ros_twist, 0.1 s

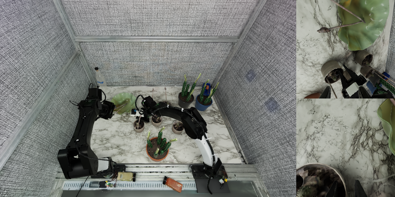R 337 145 61, -2 69 -72, 99 10 7, 24. L 312 290 209, 45 -29 -85, 80 -30 52, 39. Camera -134 70 876, 64 0 -77, 0 -100 1

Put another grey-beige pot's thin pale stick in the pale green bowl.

right_twist: {linear: {x: -0.002, y: 0.004, z: 0.004}, angular: {x: 0.00, y: 0.00, z: 0.00}}
right_gripper: {position: 0.024}
left_twist: {linear: {x: -0.039, y: -0.104, z: 0.049}, angular: {x: 0.53, y: -0.08, z: -0.68}}
left_gripper: {position: 0.040}
